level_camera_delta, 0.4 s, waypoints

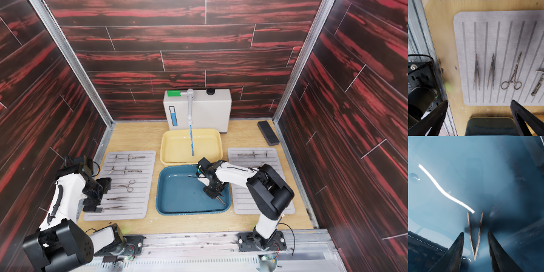R 47 870 341, -1 100 1, 69 0 72, 37. L -438 772 274, -1 100 0, -3 0 100, 94. Camera 894, 0 77 63, 100 0 0

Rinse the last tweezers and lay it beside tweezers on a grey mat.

R506510495498500498501 L502495499499500499501
